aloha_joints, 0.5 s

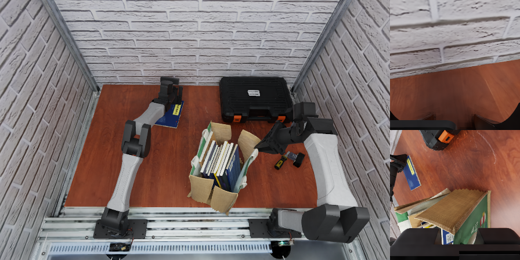R joints -5 76 77 -71 -29 35, 244 -221 232, 34 45 -83, -47 -68 -56, 11. L joints -15 159 133 -4 -3 -2, 681 129 11, 85 -18 -49, -20 -98 0, 66. Camera -118 25 928, 54 -1 -84, -1 -100 1
[-0.263, 2.770, 2.325, -0.070, -0.048, -0.032, 0.90, -0.085, 1.319, 1.340, -1.248, -0.505, 0.614, 0.15]

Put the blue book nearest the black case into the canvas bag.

[-0.268, 2.658, 2.132, -0.098, -0.070, -0.055, 0.90, -0.083, 1.327, 1.342, -1.251, -0.497, 0.633, 0.00]
